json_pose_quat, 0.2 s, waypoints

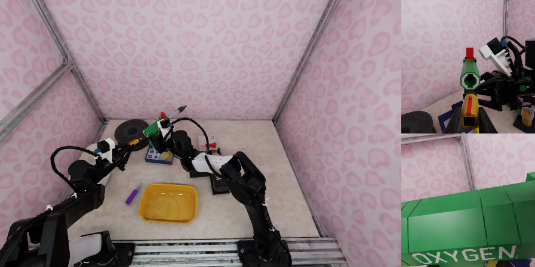R 433 155 212, 60 79 -7, 77 -60 -20, 45. L 334 231 260, 76 -64 13, -63 -77 -10, 20. Camera -105 -28 828, 66 -4 -75, -2 -100 3
{"right": {"position": [0.433, 0.155, 0.212], "rotation": [0.361, -0.685, -0.259, -0.577], "gripper": 0.045}, "left": {"position": [0.334, 0.231, 0.260], "rotation": [0.223, 0.607, -0.259, 0.718], "gripper": 0.020}}

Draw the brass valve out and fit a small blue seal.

{"right": {"position": [0.434, 0.108, 0.189], "rotation": [0.328, -0.781, -0.214, -0.487], "gripper": 0.000}, "left": {"position": [0.326, 0.237, 0.261], "rotation": [0.227, 0.606, -0.261, 0.716], "gripper": 0.000}}
